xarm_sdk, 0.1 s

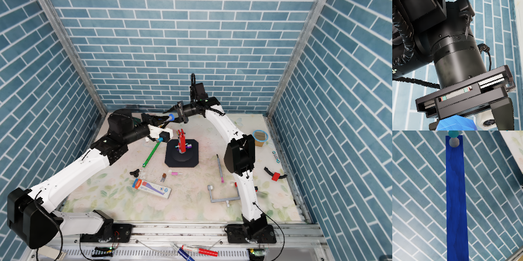R 427 67 286, -10 95 -29, -55 -30 -78, 37. L 348 54 346, 66 -73 -18, -29 -3 -96, 17. Camera -151 -63 861, 65 -1 -76, 0 -100 1
right.set_servo_cartesian([426.8, 67.3, 286.4, -110.8, 33.8, -5.9])
right.set_gripper_position(344)
left.set_servo_cartesian([347.8, 54.0, 346.1, -100.4, -13.3, -135.5])
left.set_gripper_position(155)

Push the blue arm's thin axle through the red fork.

right.set_servo_cartesian([424.3, 79.0, 290.6, -110.3, 33.2, -5.8])
right.set_gripper_position(350)
left.set_gripper_position(17)
